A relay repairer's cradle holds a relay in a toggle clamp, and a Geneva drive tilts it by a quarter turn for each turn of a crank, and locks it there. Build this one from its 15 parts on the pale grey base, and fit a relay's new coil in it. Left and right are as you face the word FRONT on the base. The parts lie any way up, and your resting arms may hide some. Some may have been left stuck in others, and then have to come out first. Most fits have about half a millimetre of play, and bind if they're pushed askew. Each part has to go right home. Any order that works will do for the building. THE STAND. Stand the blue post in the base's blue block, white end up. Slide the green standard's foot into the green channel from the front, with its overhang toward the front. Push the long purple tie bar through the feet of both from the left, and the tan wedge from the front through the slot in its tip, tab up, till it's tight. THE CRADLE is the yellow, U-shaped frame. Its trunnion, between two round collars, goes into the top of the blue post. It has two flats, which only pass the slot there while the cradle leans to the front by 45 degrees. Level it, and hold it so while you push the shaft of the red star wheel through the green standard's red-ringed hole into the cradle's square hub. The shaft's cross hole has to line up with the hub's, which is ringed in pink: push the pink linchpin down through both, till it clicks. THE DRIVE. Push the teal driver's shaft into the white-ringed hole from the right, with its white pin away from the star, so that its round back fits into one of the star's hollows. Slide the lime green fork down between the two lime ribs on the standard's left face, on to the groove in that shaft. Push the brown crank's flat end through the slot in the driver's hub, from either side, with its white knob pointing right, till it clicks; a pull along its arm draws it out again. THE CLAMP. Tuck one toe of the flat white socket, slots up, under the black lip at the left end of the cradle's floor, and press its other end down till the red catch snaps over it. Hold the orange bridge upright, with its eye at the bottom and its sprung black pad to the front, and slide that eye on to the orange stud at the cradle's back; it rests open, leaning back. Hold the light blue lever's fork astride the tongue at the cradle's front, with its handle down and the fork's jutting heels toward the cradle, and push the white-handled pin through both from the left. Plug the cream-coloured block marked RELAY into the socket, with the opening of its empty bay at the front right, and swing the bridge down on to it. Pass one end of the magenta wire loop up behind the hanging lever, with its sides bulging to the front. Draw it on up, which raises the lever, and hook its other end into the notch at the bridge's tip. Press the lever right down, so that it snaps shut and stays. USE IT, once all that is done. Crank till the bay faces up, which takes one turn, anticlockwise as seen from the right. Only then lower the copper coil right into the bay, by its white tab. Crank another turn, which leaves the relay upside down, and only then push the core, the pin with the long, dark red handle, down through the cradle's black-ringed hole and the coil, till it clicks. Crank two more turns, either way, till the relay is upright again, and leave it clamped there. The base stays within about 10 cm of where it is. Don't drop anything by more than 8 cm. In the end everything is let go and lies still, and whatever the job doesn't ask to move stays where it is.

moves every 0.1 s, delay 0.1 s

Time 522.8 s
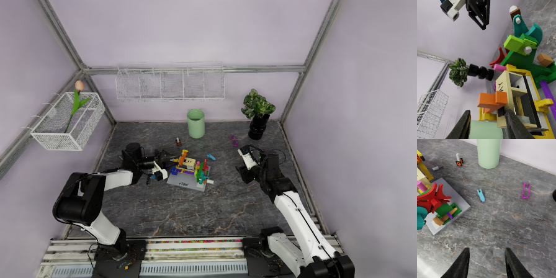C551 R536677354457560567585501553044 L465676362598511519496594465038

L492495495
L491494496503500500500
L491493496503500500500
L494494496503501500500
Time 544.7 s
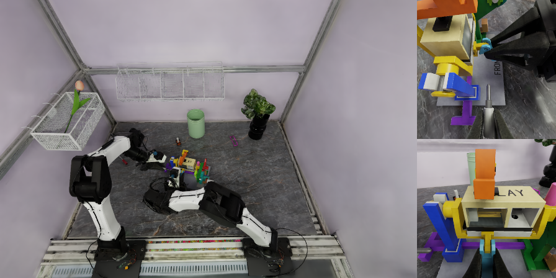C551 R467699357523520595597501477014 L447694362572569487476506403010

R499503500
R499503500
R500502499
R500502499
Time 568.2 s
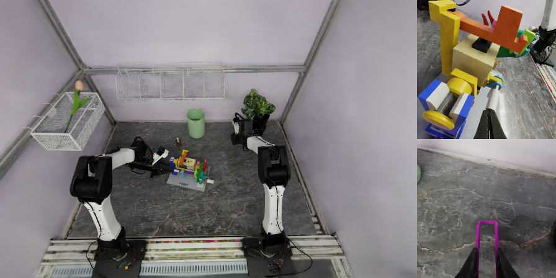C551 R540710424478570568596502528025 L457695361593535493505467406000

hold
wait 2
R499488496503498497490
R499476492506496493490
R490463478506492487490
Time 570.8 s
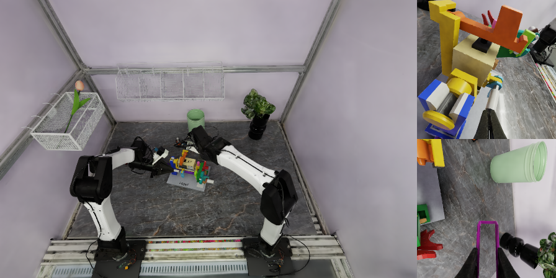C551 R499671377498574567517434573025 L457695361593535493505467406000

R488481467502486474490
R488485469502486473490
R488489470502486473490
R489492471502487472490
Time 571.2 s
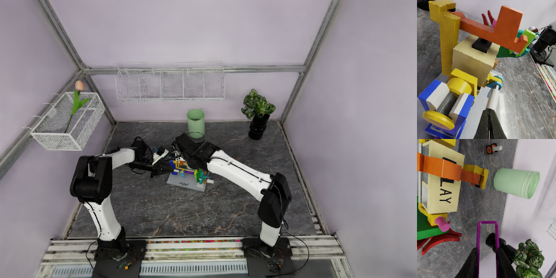C551 R490666367502572570491431571025 L457695361593535493505467406000

R490492472503487472490
R490492473503486473490
R492494474503486473490
R492495476504486473490
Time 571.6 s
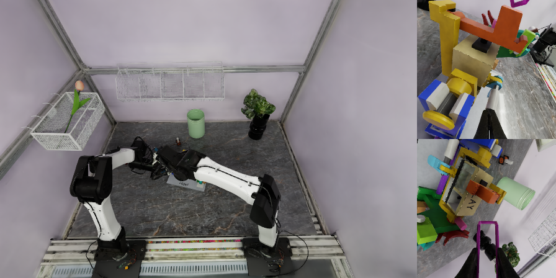C551 R482666358506569572464434566025 L457695361593535493505467406000

R492497477504486472490
R492500478504486472490
R492502479504486472490
R493505482505486472490
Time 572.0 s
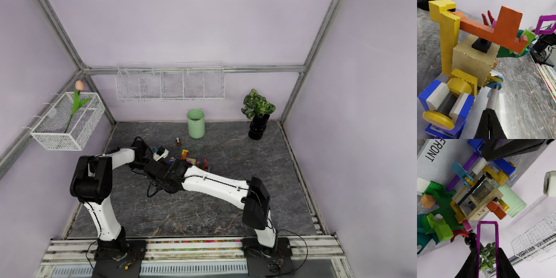C551 R475668351510565575440444557025 L457695361593535493505467406000

R493507484505486472490
R494512486505486472490
R494517488505486471490
R493524492506486472490
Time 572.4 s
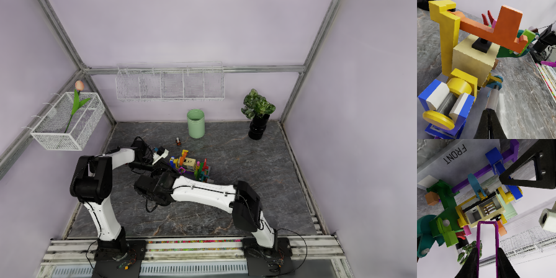C551 R469673345513560579421458545025 L457695361593535493505467406000

R493531496506486472490
R496535502505488474490
R498531507504491477490
R500525509503493481490
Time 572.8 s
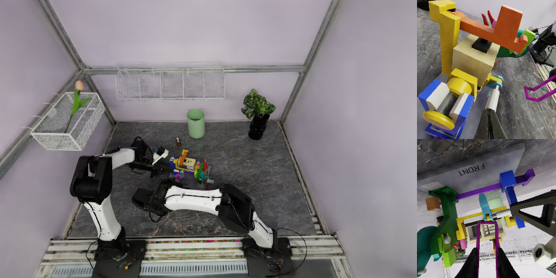C551 R466686344516555582408477533025 L457695361593535493505467406000

R501517509503494484490
R504512509502496486490
R506509509502497488490
R508508510502499489490
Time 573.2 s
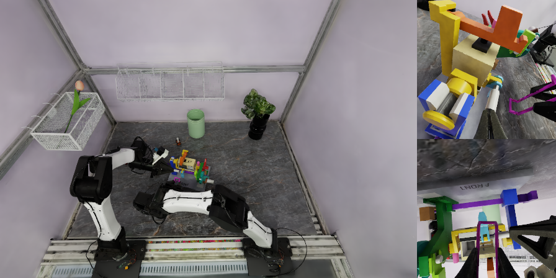C551 R463694345516553583404487527025 L457695361593535493505467406000

R510506510501499489490
R510506509501500489490
R510505507501500490490
R510505506501500490490
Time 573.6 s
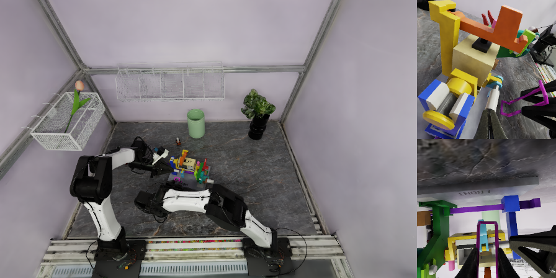C551 R463697347518553583404491526025 L457695361593535493505467406000

R509504507501500490490
R510502506501500491490
R510500505501500492490
R509496504501500493490
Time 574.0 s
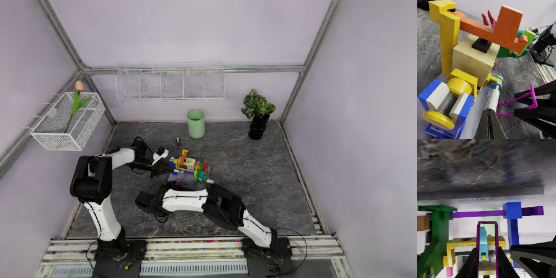C551 R463700348519553583403494526025 L457695361593535493505467406000

R509496503501500493490
R510496503501500493490
R510496503501500493490
R509496503501500494490
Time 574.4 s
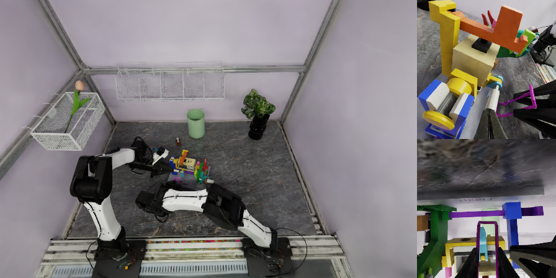C551 R463700349519552583403495525025 L457695361593535493505467406000

R508497502501500495490
R506497500501500496490
R503497499
R501497499
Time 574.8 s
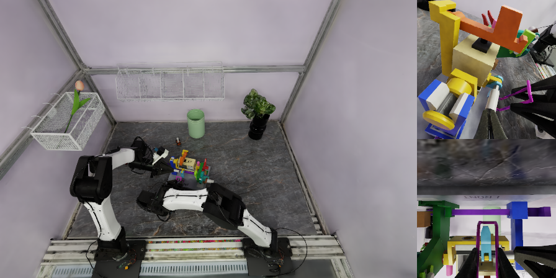C551 R465699349522550584403499525025 L457695361593535493505467406000

R500498499
R499498499
R498498499
R498498499
R499498500
hold
R499498500
R499498500
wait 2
R499499505
R500500508
R500500508
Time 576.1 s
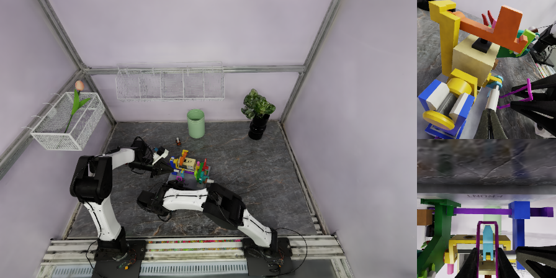C551 R466699349522550584403501525025 L457695361593535493505467406000

R501501510
R501501509499499501490
R501500508
R501499508
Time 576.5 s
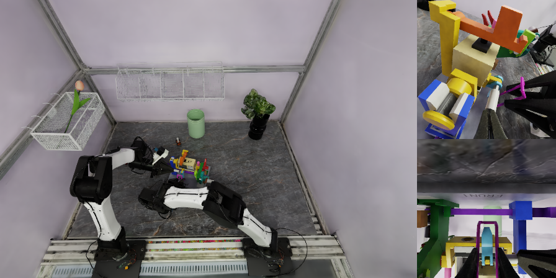C551 R466700352522550584403500526025 L457695361593535493505467406000

R501497509
R500496507
R499497505
R498497502
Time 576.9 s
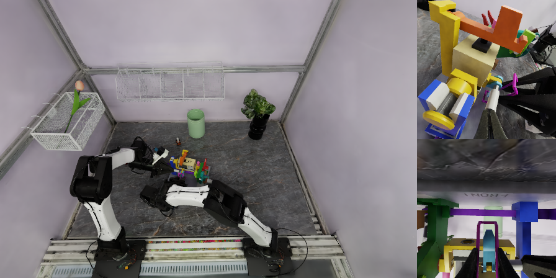C551 R467700354523549584403501526025 L457695361593535493505467406000

R498498501
hold
hold
hold
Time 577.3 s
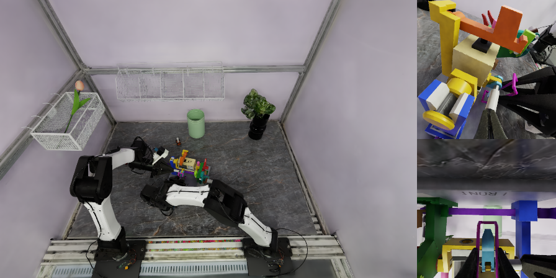C551 R467699355522549584403501525025 L457695361593535493505467406000

hold
hold
R500502499
hold
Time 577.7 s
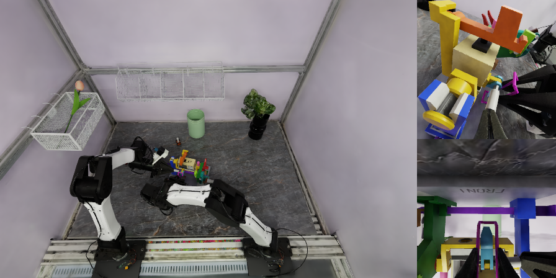C551 R467699355521550584403500525025 L457695361593535493505467406000

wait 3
R500496498503501499490
R500493496505501498490
R501491496507501497490
R501489497509501497490
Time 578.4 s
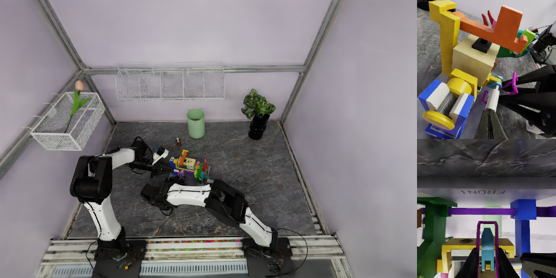C551 R467699355522550584403500525025 L457695361593535493505467406000

R499487496508500497490
R498486496507500498490
R498485496506500498490
R498483496506501499490
